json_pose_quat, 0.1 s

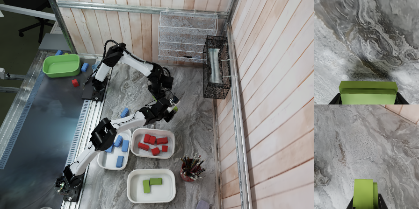R 499 129 89, 56 53 -63, 68 -73 -2, 23. L 391 251 37, 2 0 -100, 62 -78 1, 62. Camera 451 -510 1233, -4 51 -86, 100 8 0
{"right": {"position": [0.499, 0.129, 0.089], "rotation": [0.163, -0.842, -0.326, -0.397], "gripper": 0.023}, "left": {"position": [0.391, 0.251, 0.037], "rotation": [0.002, 0.944, 0.331, 0.012], "gripper": 0.062}}

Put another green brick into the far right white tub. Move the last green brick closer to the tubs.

{"right": {"position": [0.500, 0.094, 0.146], "rotation": [0.178, -0.843, -0.283, -0.422], "gripper": 0.008}, "left": {"position": [0.398, 0.214, 0.059], "rotation": [0.011, 0.977, 0.209, 0.034], "gripper": 0.048}}
